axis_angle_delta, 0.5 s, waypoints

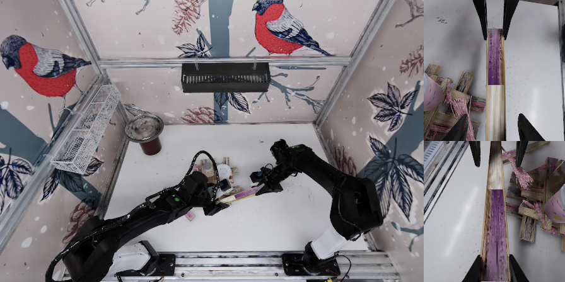R 247 -120 133, -21 63 -75, 95 31 0, 31. L 207 18 135, 24 -76 -61, -95 -30 0, 56. Camera -116 55 895, 63 1 -77, 0 -100 -1

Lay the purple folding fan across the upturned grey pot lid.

right position: 0.0 0.0 0.0; rotation: 0.28 -0.96 0.00 0.1; gripper: 2.4
left position: -0.1 -0.1 -0.6; rotation: 0.99 0.14 -0.02 0.6; gripper: 4.7
